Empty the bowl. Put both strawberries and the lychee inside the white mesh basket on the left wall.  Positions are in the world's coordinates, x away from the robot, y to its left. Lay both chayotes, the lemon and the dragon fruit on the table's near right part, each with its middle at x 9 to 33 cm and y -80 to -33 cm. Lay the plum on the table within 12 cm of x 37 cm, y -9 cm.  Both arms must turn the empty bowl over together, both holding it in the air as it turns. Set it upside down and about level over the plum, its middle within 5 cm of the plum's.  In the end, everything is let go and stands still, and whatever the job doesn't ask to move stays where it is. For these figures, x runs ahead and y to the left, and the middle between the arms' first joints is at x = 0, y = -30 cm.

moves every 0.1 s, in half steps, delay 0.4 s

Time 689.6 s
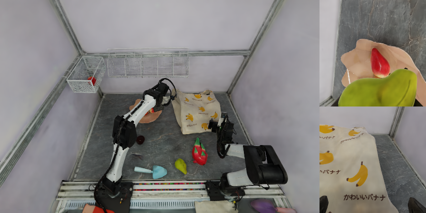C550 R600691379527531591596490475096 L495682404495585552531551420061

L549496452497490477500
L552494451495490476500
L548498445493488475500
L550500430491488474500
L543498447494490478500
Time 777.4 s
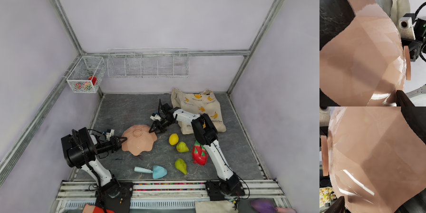C550 R484708364421545459540589522057 L443706350582533546531406512048

R508508501498504495500 L503506488492502503500
R505502504
R504500502
R503498503 L498494504
R502496505 L498494506
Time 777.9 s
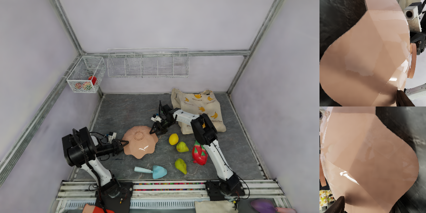C550 R486712364423550461546586521057 L445710344583538540534407517048

R502496505 L498494506
R501496503 L498494506
R501496503 L498494506
R499496502 L499494506
R501496503 L499494506
L499494506
L498494506
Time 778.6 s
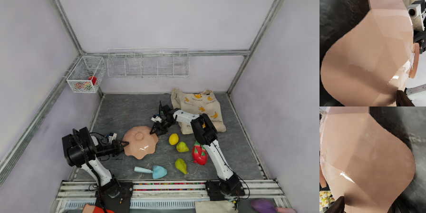C550 R486712364423550461546586520057 L446711344583539539534408518048

L498496506
L498496504
L500496504
L500496504
L500496504
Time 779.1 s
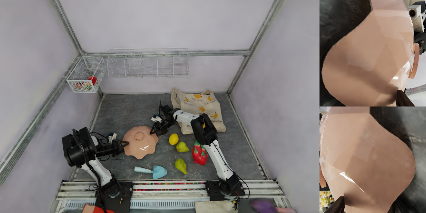C550 R486712364423550461546586520057 L445711344583539539534408520047

L499496502
L499496502
L501496503
L502496501
R502492501499498502515 L498490499503500497513
R506486502499498502515 L492486499503500499513
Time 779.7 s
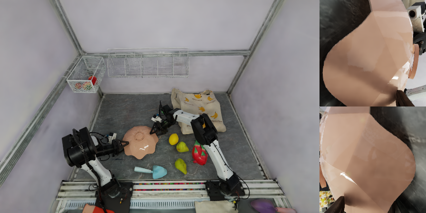C550 R486712364423551461547586520057 L445711344583539540534408519047

R515484506498502499508 L479480493504492500507
R521486511498504499500 L465478489507484503500
R531478518498508499500 L454474480510472507500
R539470521499510502500 L452474470509466508500
R539462521501510503500 L463468471514470513500
